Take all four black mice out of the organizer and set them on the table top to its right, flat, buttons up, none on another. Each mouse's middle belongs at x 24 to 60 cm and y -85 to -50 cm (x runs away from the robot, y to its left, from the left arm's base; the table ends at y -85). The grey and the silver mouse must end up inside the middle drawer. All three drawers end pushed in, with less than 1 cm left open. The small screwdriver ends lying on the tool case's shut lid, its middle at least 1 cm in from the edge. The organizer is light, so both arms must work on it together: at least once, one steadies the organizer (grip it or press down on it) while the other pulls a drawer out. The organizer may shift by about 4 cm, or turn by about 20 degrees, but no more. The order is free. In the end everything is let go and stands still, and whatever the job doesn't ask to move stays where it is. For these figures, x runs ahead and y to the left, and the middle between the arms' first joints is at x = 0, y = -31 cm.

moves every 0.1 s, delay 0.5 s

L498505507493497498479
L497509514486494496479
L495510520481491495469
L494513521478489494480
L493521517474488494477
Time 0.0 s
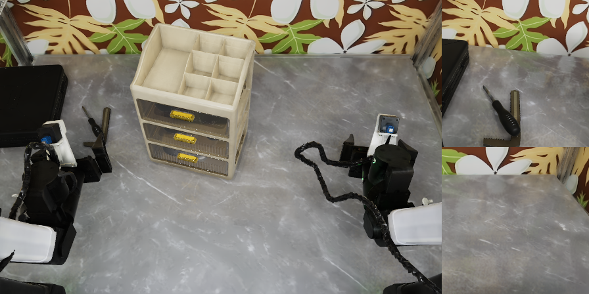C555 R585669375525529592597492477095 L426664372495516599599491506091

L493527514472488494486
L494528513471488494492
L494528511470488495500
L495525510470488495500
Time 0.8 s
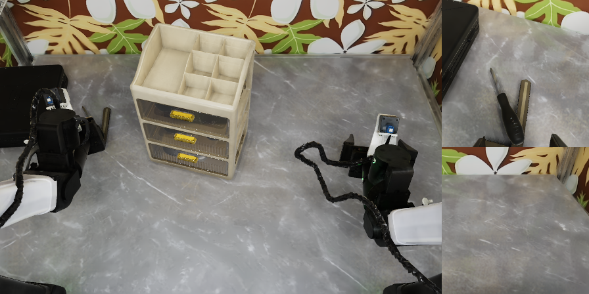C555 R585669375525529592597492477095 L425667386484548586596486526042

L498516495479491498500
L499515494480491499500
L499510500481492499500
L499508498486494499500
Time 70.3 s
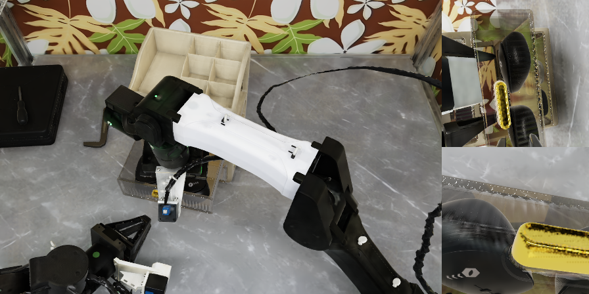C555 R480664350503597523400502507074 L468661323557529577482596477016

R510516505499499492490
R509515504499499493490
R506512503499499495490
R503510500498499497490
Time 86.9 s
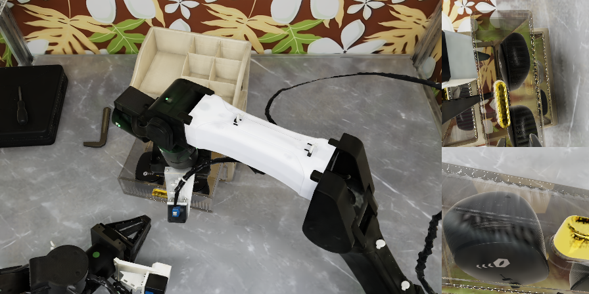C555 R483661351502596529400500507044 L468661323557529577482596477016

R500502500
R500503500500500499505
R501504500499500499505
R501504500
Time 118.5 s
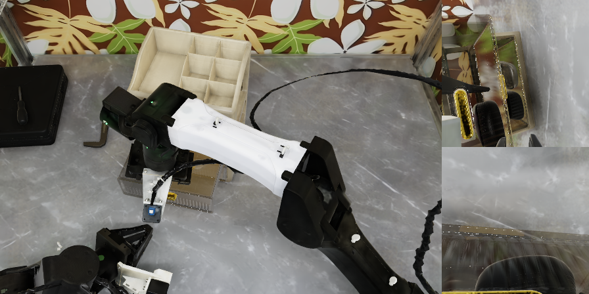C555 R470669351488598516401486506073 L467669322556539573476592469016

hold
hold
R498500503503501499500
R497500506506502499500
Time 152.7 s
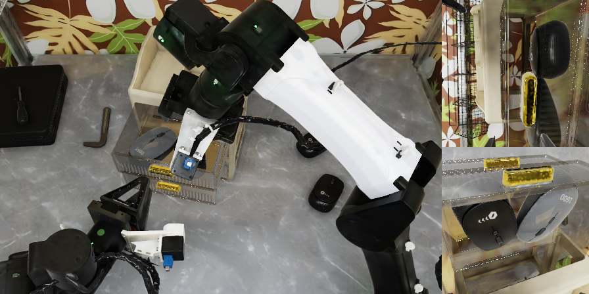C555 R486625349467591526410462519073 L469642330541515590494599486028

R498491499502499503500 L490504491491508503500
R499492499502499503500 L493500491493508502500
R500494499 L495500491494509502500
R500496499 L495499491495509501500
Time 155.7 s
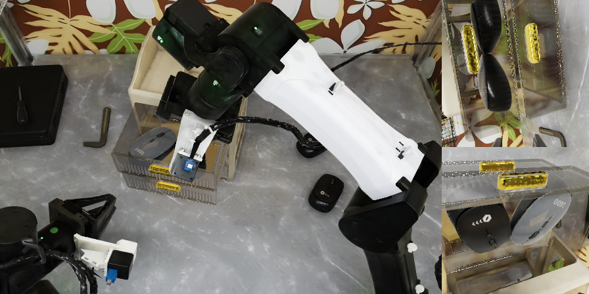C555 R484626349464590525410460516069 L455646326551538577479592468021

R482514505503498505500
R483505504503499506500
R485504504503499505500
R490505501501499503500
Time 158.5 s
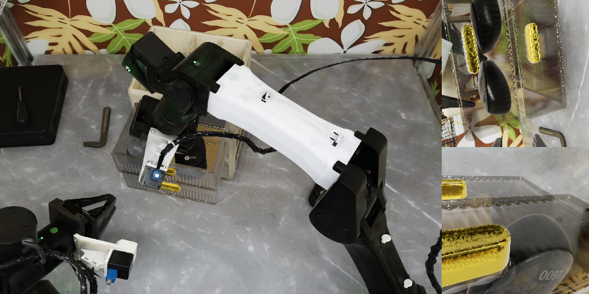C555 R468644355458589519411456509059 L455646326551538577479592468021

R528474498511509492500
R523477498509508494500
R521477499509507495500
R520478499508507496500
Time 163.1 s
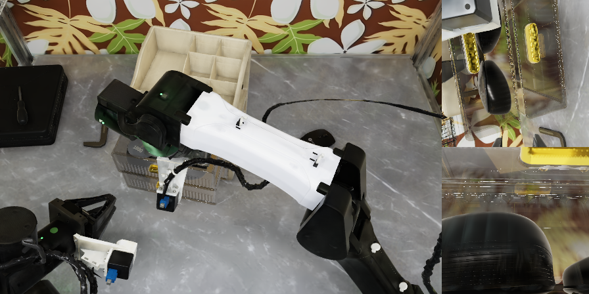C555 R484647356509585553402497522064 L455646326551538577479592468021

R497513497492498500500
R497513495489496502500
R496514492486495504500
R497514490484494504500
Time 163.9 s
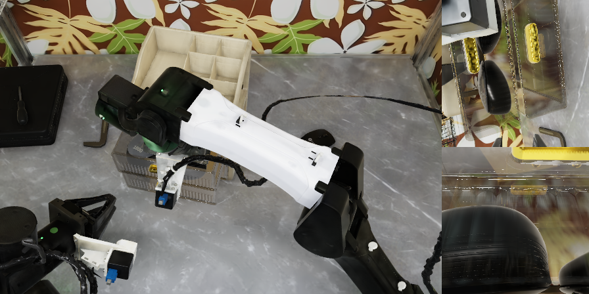C555 R484647357508586550402496521064 L455646326551538577479592468021

R497507493494497501500
R498506495496498500500
R499505497497498500500
R500504498
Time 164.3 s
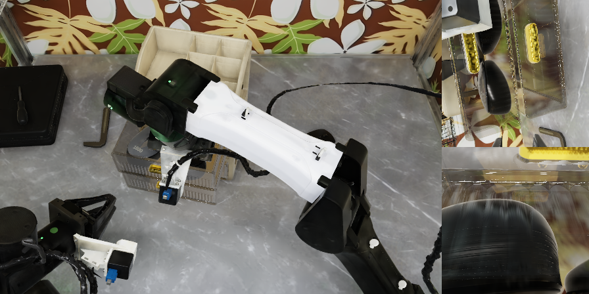C555 R484649356504590543402495520064 L455646326551538577479592468021

R501502500
R501498501
R501497502
R501498501
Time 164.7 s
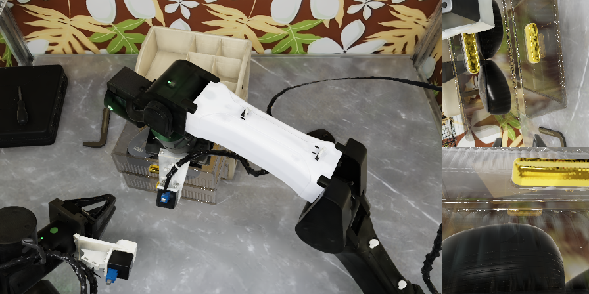C555 R483650354502592539402494519064 L455646326551538577479592468021

R501498501
R501498501
R501497500
R501498500
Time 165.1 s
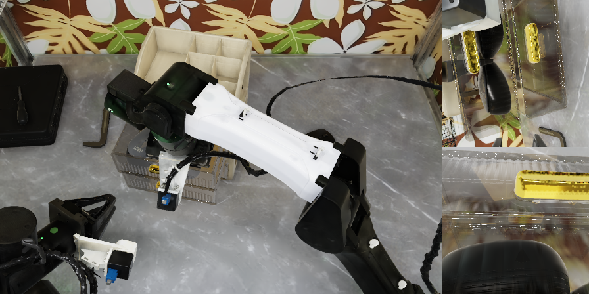C555 R483651354502592538402495518064 L455646326551538577479592468021

R501498500
R501498500
R501497500
R501497500
R501498500501500499500
R501499499
R502500499500501498500
R502501499
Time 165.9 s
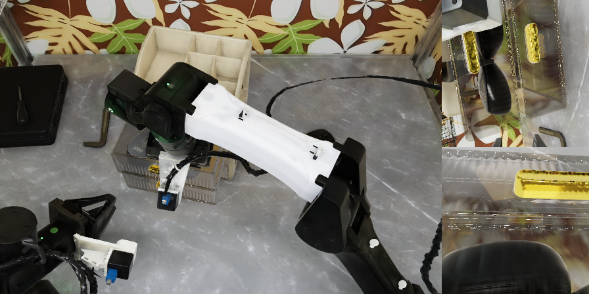C555 R483651354502592538402495518064 L455646326551538577479592468021

R502500499
hold
R500501500501501498495
R500501500501501499495
R500503500501501499490
R499504500501501499495
R499505500500500499495
R499504500500500499495
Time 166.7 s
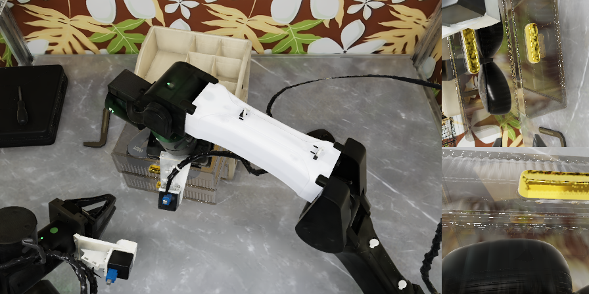C555 R484651354503592538402495518063 L455646326551538577479592468021

R499505500500500499505
R499505500
R499504500
R498502501
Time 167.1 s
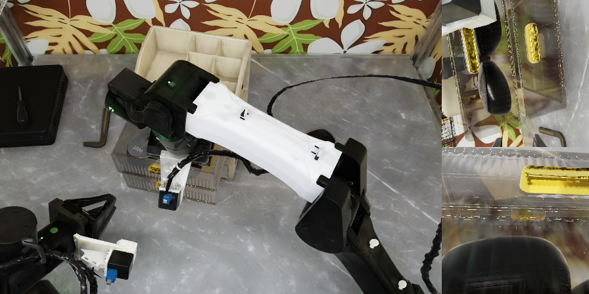C555 R484650354503592539402496519062 L455646326551538577479592468021

R498503500
R499502500
R499502500
R499502500
R499502500
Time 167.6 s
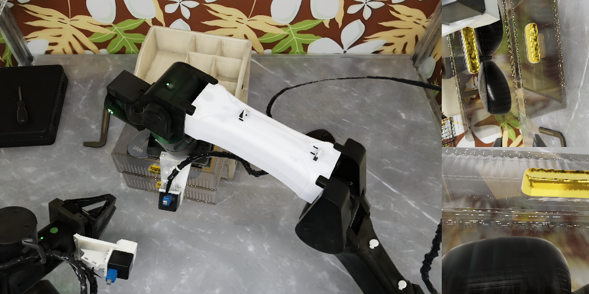C555 R484651354504592539402496519062 L455646326551538577479592468021

R499502500
R499502500
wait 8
R500502499499500500514
hold
R501500499499500500496
R502496499500500501490
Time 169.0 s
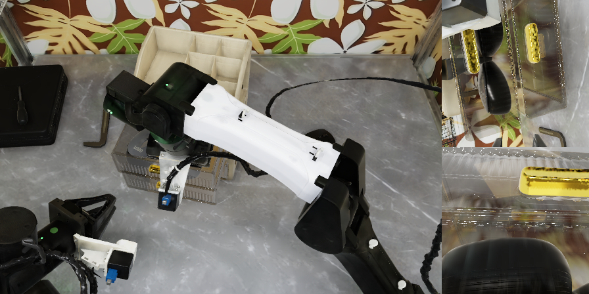C555 R484651354504592540402496519062 L455646326551538577479592468021

R501496498499500501495
R501496498
R501496498
R501496499
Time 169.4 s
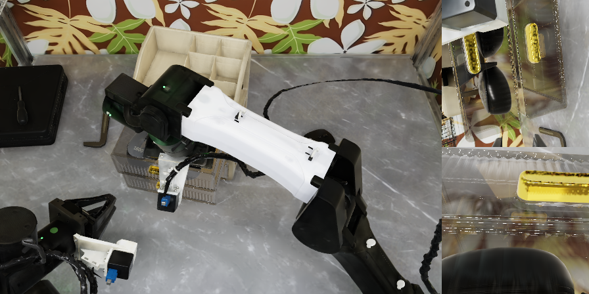C555 R483652355505592540402497519070 L455646326551538577479592468021

R501497498
R501498499
R501499499
R500500499
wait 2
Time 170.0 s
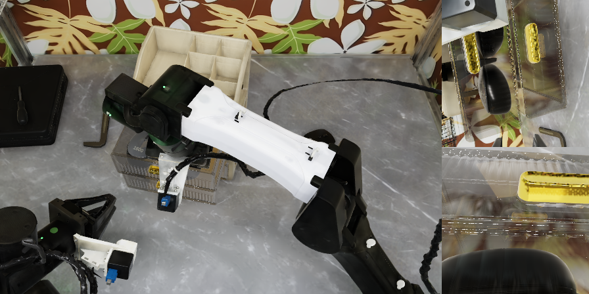C555 R483652354505592539402497519064 L455646326551538577479592468021

R501500499500500501495
R501500499500500501495
R500500499500500501490
R500500500500500500495
R500500500500500500495
R500500500500500500495
R500500500500500500505
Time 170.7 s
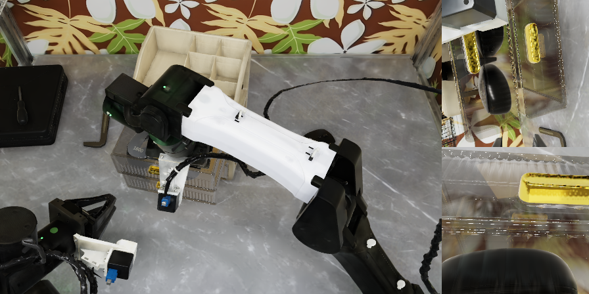C555 R483652354505592539402497519063 L455646326551538577479592468021

hold
hold
R500497501
R500494502501500500500
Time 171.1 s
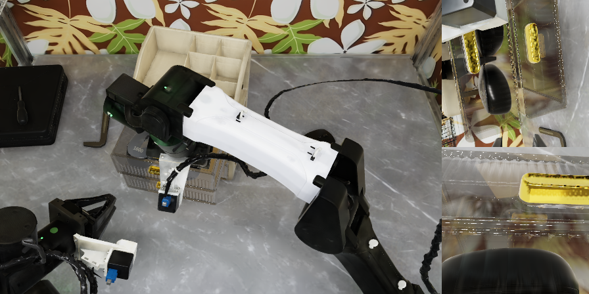C555 R483652354505592539402497519062 L455646326551538577479592468021

R501489503503500500500
R502485505506500500500
R504479507506500502500
R505473508506500504500
R506462507507500508500
R508451507508500511500
R509443505509500513500
R509440505509500514500
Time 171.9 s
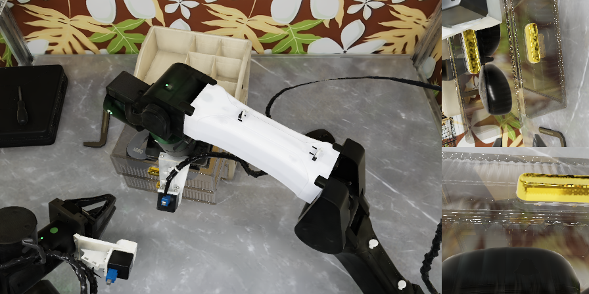C555 R483651354503592538402496519062 L455646326551538577479592468021

R509444502509499513500
R511449499508499511500
R510463500507499507500
R508474502506500504500
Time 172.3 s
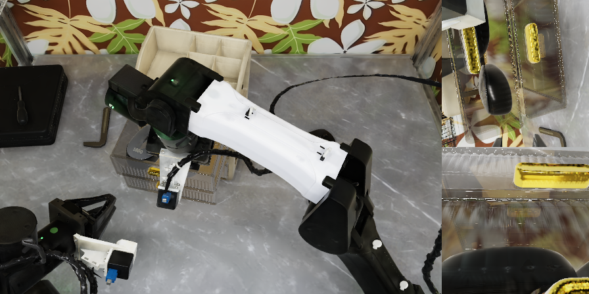C555 R484645354497592540402489519062 L455646326551538577479592468021

R506483505505500502500
R505486506505500501500
R505486506505500501500
R505486506505500501500
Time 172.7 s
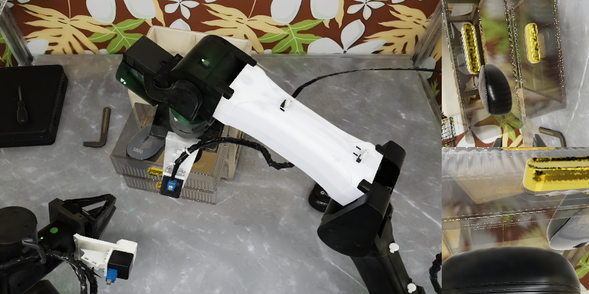C555 R485632352487589543404477518062 L455646326551538577479592468021

R504486506505500501500
R504487505505500501500
R503489503504501501500
R503494502
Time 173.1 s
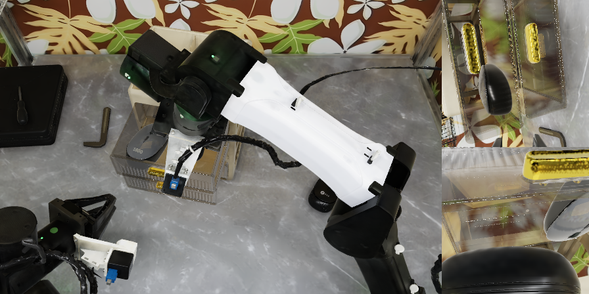C555 R486632352486589543404477518062 L455646326551538577479592468021

R501498502
hold
hold
R499502500
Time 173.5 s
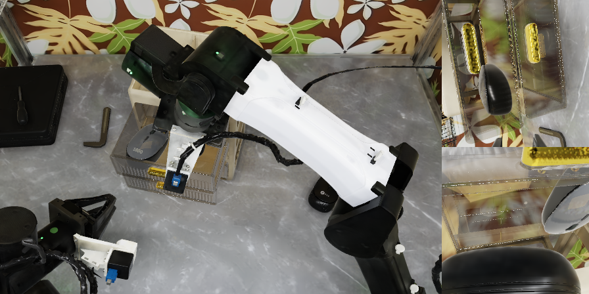C555 R486629353485588545405475516062 L455646326551538577479592468021

R499502500
R498502500
R499502500
R499502500
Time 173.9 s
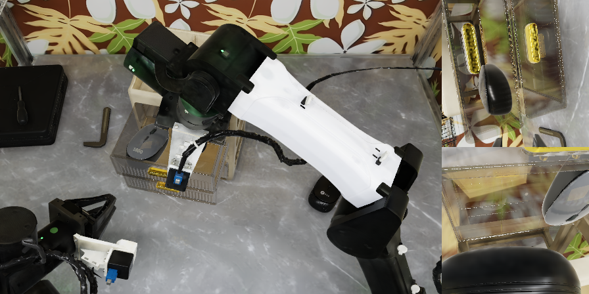C555 R487628353485587547405475517062 L455646326551538577479592468021

R499502500
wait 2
R513495501501504500500 L498495503497496498515
R527488502502508501500 L495491506495492495515
R539481503503512502500 L493487508492489493509
R545479505503514503500 L491482509491487491517
R547485506502514502500 L490481509491486490516
R547495506500514500500 L491483508490486490508
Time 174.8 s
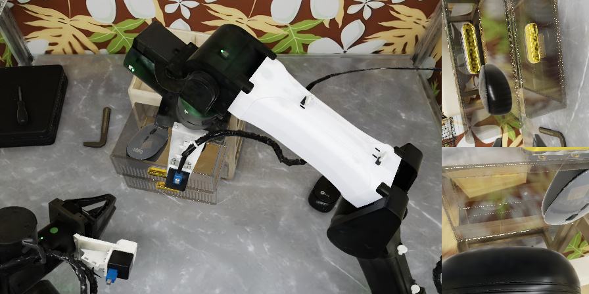C555 R488628353486587547405476518062 L455646326551539577480592467031

R544504507499514498500 L491485508490486490517
R542508508498513498500 L491485508489486490517
R541510508498513498500 L490485509489485490509
R527506506499509500500 L493490505492489493500
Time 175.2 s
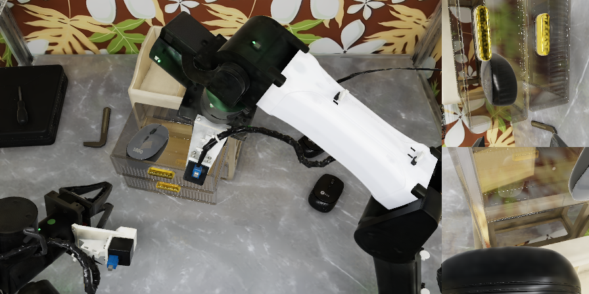C555 R501623354490586550408473528062 L453642328545541579490591459051

R526508506499508500500 L494491505492490493515
R529511507499509500500 L493491506491489493515
R536517508497511499500 L493486508490487491508
R526510507498508500500 L495489506493490493500
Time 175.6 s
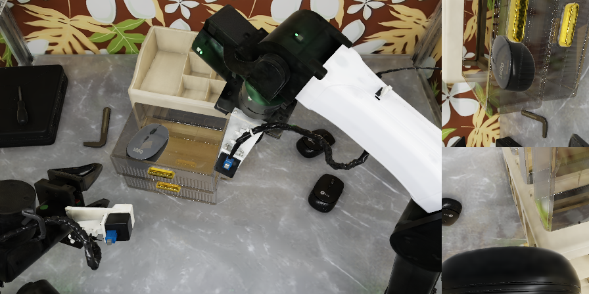C555 R516625356500588548412477541062 L451638331538544581504587450067

R523511506498507500500 L495491506493490493508
R525515505498507500500 L494492506492489493508
R532521505497509499500 L494488509491487492500
R524514504497507500500 L495490507493490494500
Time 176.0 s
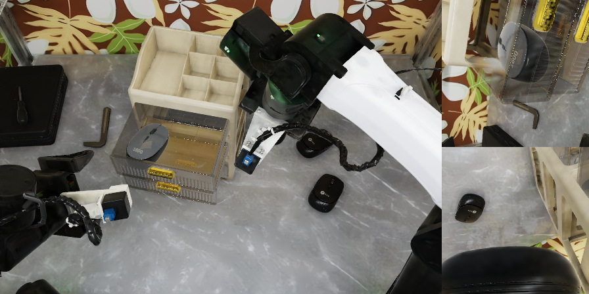C555 R527629358507588546416480551062 L449635334533548581516582445082

R522513504498506500500 L495492507492490493500
R524516504498506500500 L494492508492489492500
R532522503496508500500 L495489510491487491500
R523515503497506500500 L498492506493491493500
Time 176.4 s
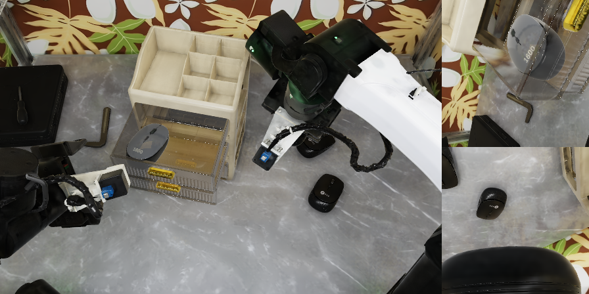C555 R539635361514589543423483561062 L448632337528552581528576441089

R521515502498505500500 L499493506492491493500
R523518501498505500500 L497494507492489493500
R532523500497507500500 L497491511491487491500
R524515501497505500500 L498494507493491493500
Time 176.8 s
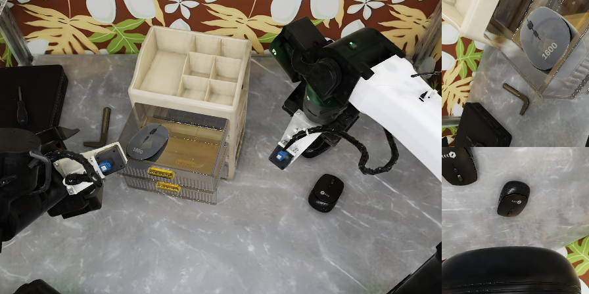C555 R547639362519590540428485568062 L447630339522555580539570440089

R521515501498504501500 L497496507492490493500
R523517500498504501500 L498495507492490493500
R531523498497506500500 L498493511491488491500
R523516499497505500500 L499496508492491493500
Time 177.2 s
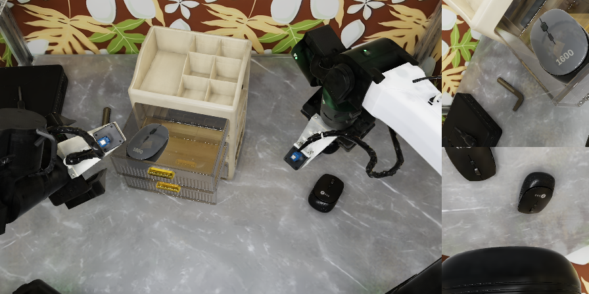C555 R557645362524590536435487575062 L447628342519560578549563440089

R521515499498504500500 L499498507492490493500
R523517498498505501500 L501498507491490492500
R531523495497507500500 L501496510491488491500
R523517496497505500500 L500497507493491493500
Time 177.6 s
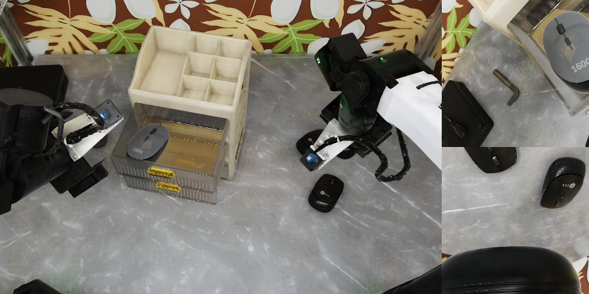C555 R567651362527591532442489581061 L446626346515564576560555442089

R521517497498504501500 L501500506492491493500
R523518497498505501500 L501501507491490492500
R531523494497507501500 L501497510491488490500
R523517495497505500500 L501498507493491492500
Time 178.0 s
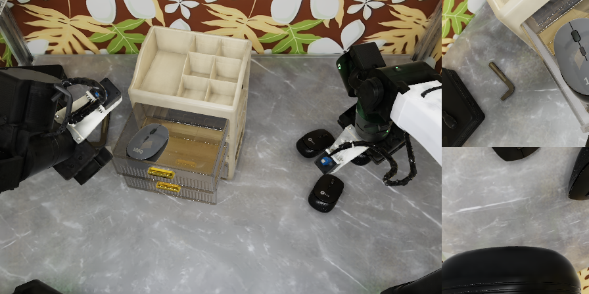C555 R578657361532591527451491587061 L446626351510569572570546446089

R520518495498504501500 L501501506492491493500
R522520495498505501500 L502502506491490492500
R529526492497507501500 L502501510490488491500
R521519494497505501500 L502502506492491493500
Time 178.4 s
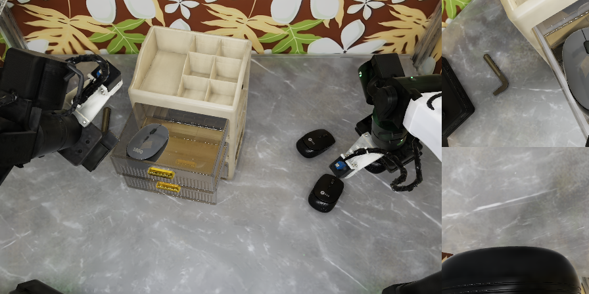C555 R586662359534591523458492591061 L446627354508573568577538450089

R517523496498505501500 L502503505491491493500
R516530497497506501500 L502503505491490492500
R521538494496509501500 L502503510490488492500
R516531495496507501500 L502504506492491494500
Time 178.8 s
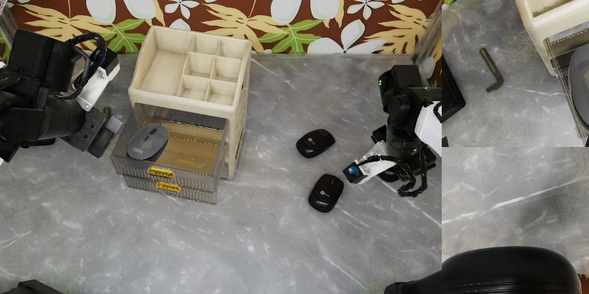C555 R595668357536591519467494594061 L446627358506577563585529456089

R507529499498503501500 L502505505491491493500
R501527502 L502504504491491493500
R499531501 L502503506491490493500
R499530500497500501500 L503505505492491494500
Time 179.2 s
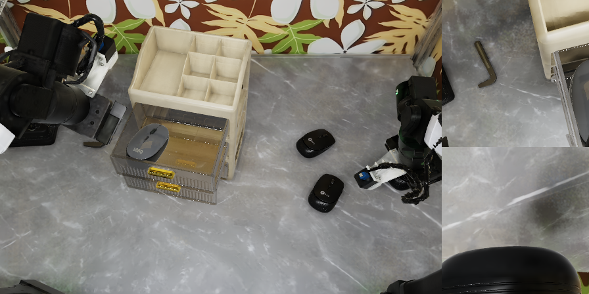C555 R602675355538591515475495597061 L447628361506581559591521463089

R498522501 L502505501493493495500
R499518501 L501502499495496497500
R499516500 L500500498496498498500
R498518498 L500500497497499499500
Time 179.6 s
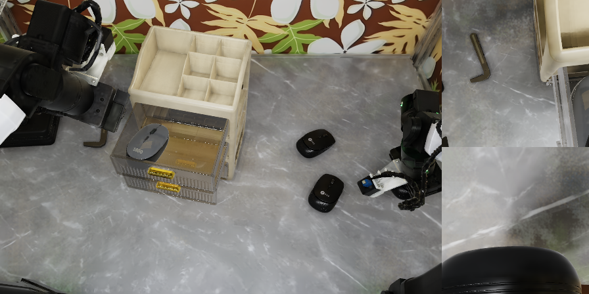C555 R605683354539591513479495598061 L448629365505584554595513471089

R498518497497500502500 L500501497497500500500
R498518496497500502500 L500501497497500500500
R498516497497500502500 L501501498
R497515497497500502500
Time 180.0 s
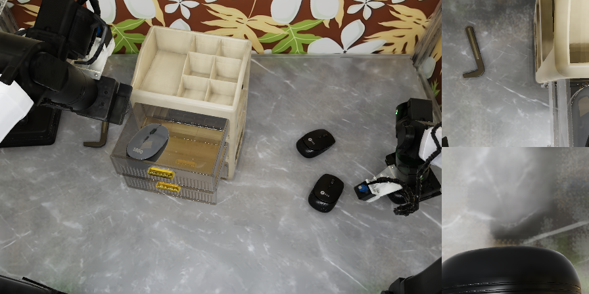C555 R605687355539591514478494597061 L448630366506585552597508476089

R497513497496500502500
R497511496496500502500
R497510495496500502500
R497509495496500502500
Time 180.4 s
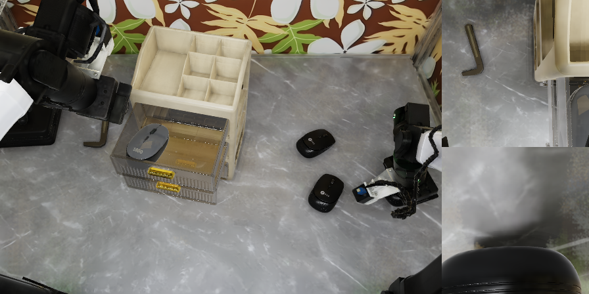C555 R605690355539591514478494597061 L448630365506586550597507476089

R497509495496500502500
R496509495496500502500
R497508495497500502500
R497505496
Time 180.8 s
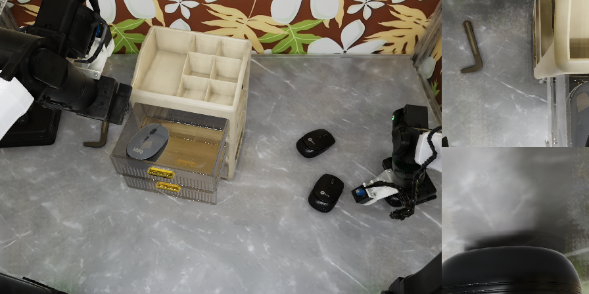C555 R605691356539591514478494597061 L448630365506587549597507476089

R498503497
R498501499
R499501499
hold
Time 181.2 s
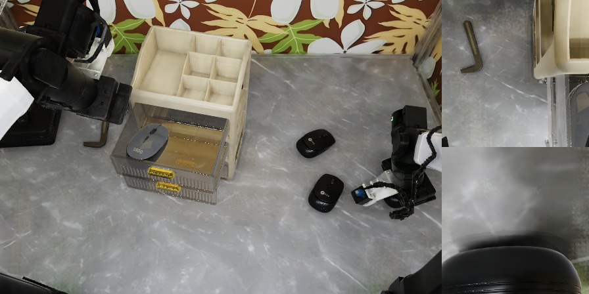C555 R605692355539591513479495598061 L448630365506587549597507476089

hold
hold
R500499500500500499514 L502512509500500498500
R500499500500500499513 L504524517501500495500
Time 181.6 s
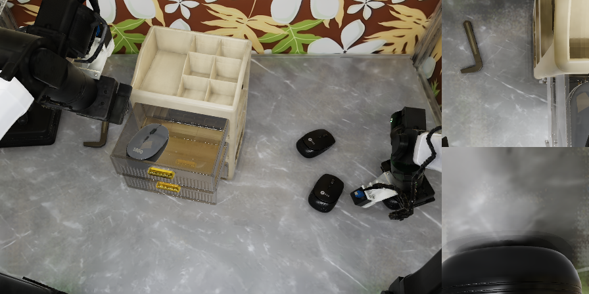C555 R604693354538592512479496598061 L448630365506587549597507476089

R501500500500500500508 L504527517501500495500
L503532514500500497500
L503530511
R498485500 L501529509
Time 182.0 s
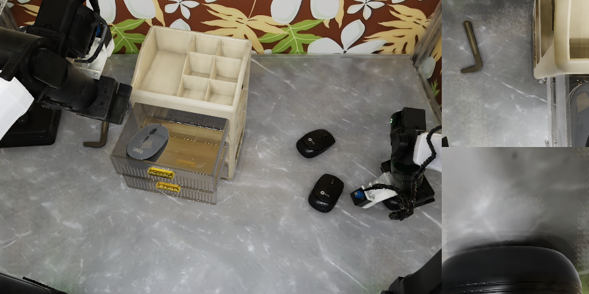C555 R604693354538592512479496598066 L448630365506587549597507476089

R496470499 L500525506
R496463500 L499516506
R488456501502495501500 L499511505
R479458498501490502500 L498509503
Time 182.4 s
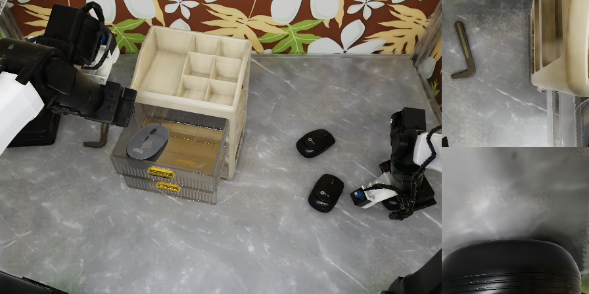C555 R604693354537592511479497598074 L449641369508587548597504476089

R472460494499486504500 L498509502
R478470495498488503500 L497508500
R475473495498488504500 L497506499
R471474495498486504500 L497506499
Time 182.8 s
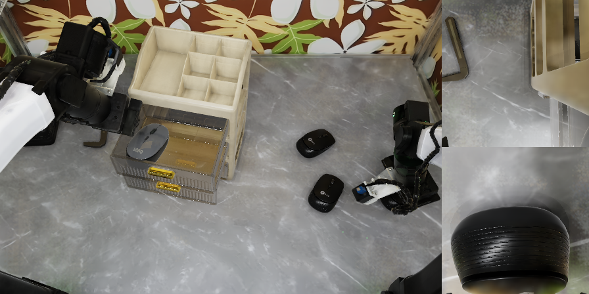C555 R603685355537592512478496598074 L450646370509587549597503477089

R464469495499484505500 L498506498
R473473497500487504500 L498506498
R472473496500488504500 L498505497
R469475494499487504500 L498504497
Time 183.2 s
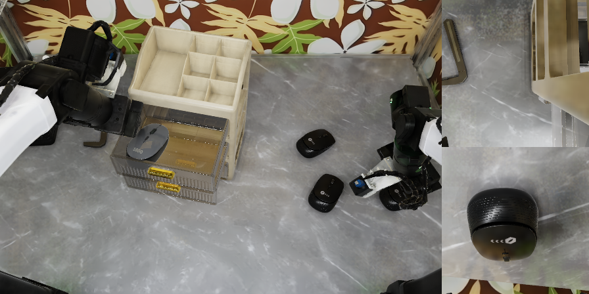C555 R597676354534593515469496595074 L450648371509586549597503477089

R461471494500484505500 L498505496
R471475495501488504500 L498505496
R472475494501488505500 L499505495
R469475493500488505500 L499504493
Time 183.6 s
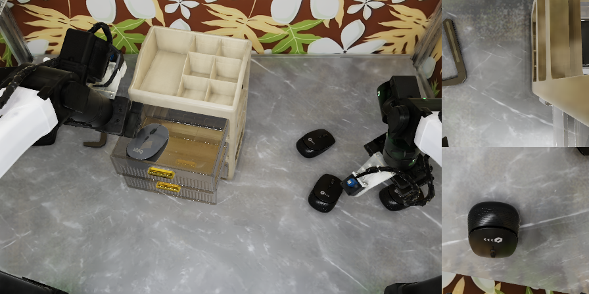C555 R587669353528594518457495590074 L450649371509586550597503477089

R461471494500485505500 L500504492
R470476495501488505500 L499505492
R471478493500489505500 L501504490
R470478491500489505500 L503504489
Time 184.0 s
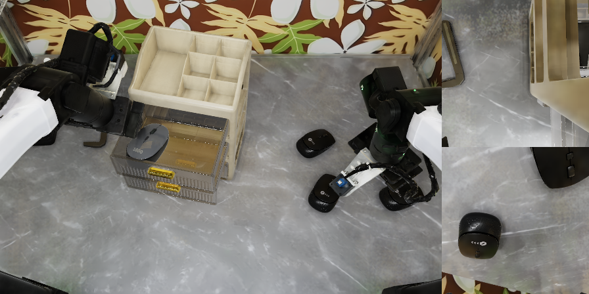C555 R577663352522595521446494584074 L450649372510586550597502476089

R461472492501486506500 L504504487498500501500
R470478495501489505500 L501503489
R471480494500490505500 L501503488
R469481493499489504500 L501503486
